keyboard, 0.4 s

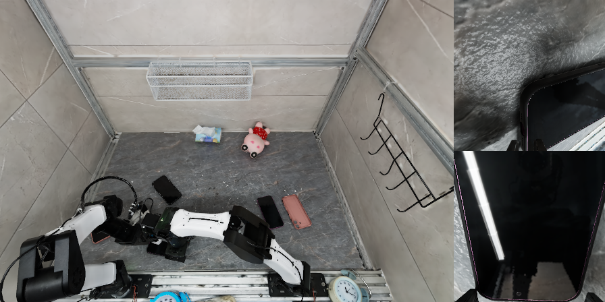R -164 860 238, 2 100 -1, 18 1 98, 73. L -314 859 258, 50 86 -10, 85 -51 -14, 13. Camera 888, 0 77 64, 100 0 0

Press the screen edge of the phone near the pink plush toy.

R> w1 x1 L> d3 f6
